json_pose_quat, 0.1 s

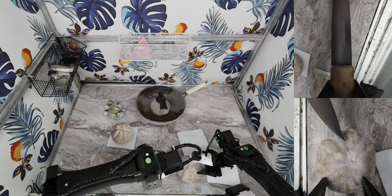R 145 -182 91, 10 56 -82, 99 -17 1, 52. L 100 46 183, 23 -4 -97, -97 -14 -22, 31. Camera -99 67 864, 66 -4 -75, -7 -100 -1
{"right": {"position": [0.145, -0.182, 0.091], "rotation": [0.189, -0.728, -0.617, -0.231], "gripper": 0.052}, "left": {"position": [0.100, 0.046, 0.183], "rotation": [0.059, -0.747, 0.654, -0.101], "gripper": 0.031}}

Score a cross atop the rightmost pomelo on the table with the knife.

{"right": {"position": [0.143, -0.186, 0.084], "rotation": [0.182, -0.735, -0.615, -0.219]}, "left": {"position": [0.114, 0.064, 0.188], "rotation": [0.034, -0.795, 0.588, -0.145], "gripper": 0.000}}
